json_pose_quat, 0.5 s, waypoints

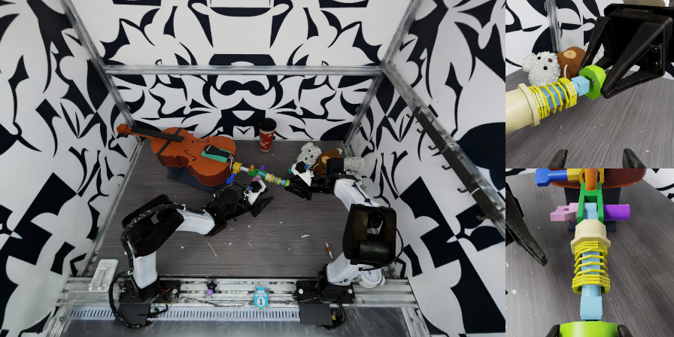R 351 -192 165, 30 85 -42, 94 -34 0, 33. L 310 -108 155, 50 -86 -12, -87 -50 -1, 35. Camera -137 -39 897, 61 -1 -79, 0 -100 1
{"right": {"position": [0.351, -0.192, 0.165], "rotation": [0.311, -0.690, -0.485, -0.438], "gripper": 0.033}, "left": {"position": [0.310, -0.108, 0.155], "rotation": [0.328, 0.645, -0.378, 0.577], "gripper": 0.035}}

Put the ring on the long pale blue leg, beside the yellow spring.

{"right": {"position": [0.353, -0.193, 0.165], "rotation": [0.305, -0.691, -0.486, -0.440], "gripper": 0.000}}
